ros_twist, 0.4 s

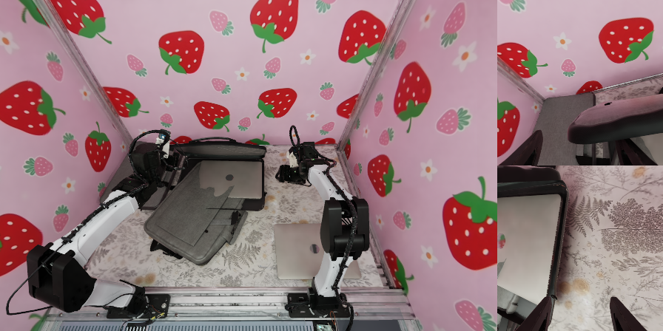R 452 -224 126, 43 40 -81, 11 -91 -39, 59. L 461 238 304, 95 13 -29, 0 -91 -40, 71. Camera -92 -88 879, 63 1 -78, 0 -100 -2

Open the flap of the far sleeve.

right_twist: {linear: {x: 0.001, y: -0.001, z: -0.001}, angular: {x: 0.00, y: 0.01, z: 0.01}}
right_gripper: {position: 0.060}
left_twist: {linear: {x: -0.015, y: 0.004, z: -0.002}, angular: {x: 0.00, y: -0.02, z: 0.02}}
left_gripper: {position: 0.070}
